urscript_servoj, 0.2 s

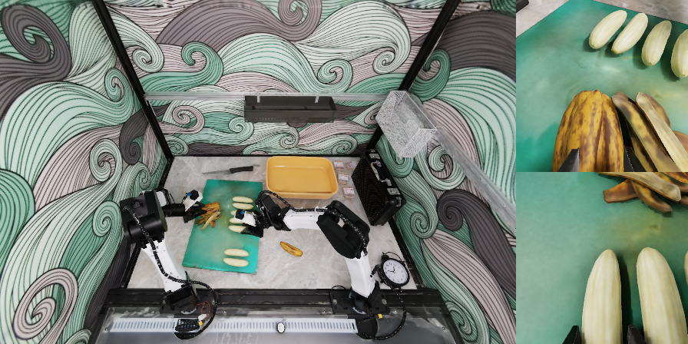R joints 48 121 70 2 -28 -26, 276 121 29, 5 74 -67, 100 -8 -2, 33. L joints 25 117 66 -41 59 92, 365 311 45, 34 -79 -51, -92 -39 0, 30. Camera -134 62 892, 65 0 -76, 0 -100 0
servoj([0.8422, 2.1104, 1.2140, 0.0345, -0.4850, -0.4527]) # right
rq_move(166) # right
servoj([0.4377, 2.0476, 1.1555, -0.7169, 1.0308, 1.6055]) # left
rq_move(173) # left

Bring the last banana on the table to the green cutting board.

servoj([0.8420, 2.0890, 1.2218, 0.0082, -0.4894, -0.4518]) # right
rq_move(165) # right
servoj([0.4380, 2.0333, 1.1612, -0.7351, 1.0345, 1.6065]) # left
rq_move(171) # left
